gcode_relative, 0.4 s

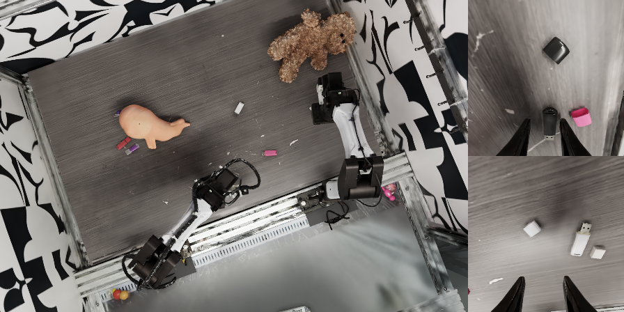R 260 -376 61, -3 1 -100, -23 -97 -1, 41. L 140 60 22, 1 -1 -100, -98 21 -2, 33. Camera 172 -28 1389, 5 -1 -100, -34 -94 0

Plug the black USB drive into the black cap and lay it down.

T1 G91 G1 X1.3 Y26.9 Z3.0 A-0.3 B0.1 C2.0 S41.0
T2 G91 G1 X0.4 Y-0.3 Z-0.2 A0.0 B0.2 C-0.1 S34.3
